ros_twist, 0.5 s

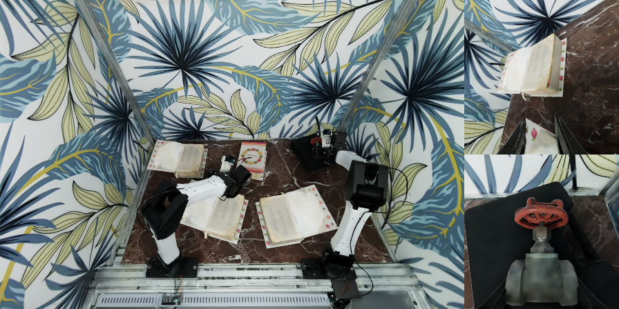R 542 -402 87, 71 -1 -71, -2 -100 -1, 58. L 363 163 145, 73 54 -41, 13 -71 -70, 32. Camera -140 45 879, 64 3 -77, 1 -100 -3

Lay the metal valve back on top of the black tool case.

right_twist: {linear: {x: -0.001, y: 0.001, z: -0.023}, angular: {x: 0.00, y: 0.00, z: -0.01}}
right_gripper: {position: 0.017}
left_twist: {linear: {x: 0.000, y: 0.000, z: 0.000}, angular: {x: 0.00, y: 0.00, z: 0.00}}
left_gripper: {position: 0.032}
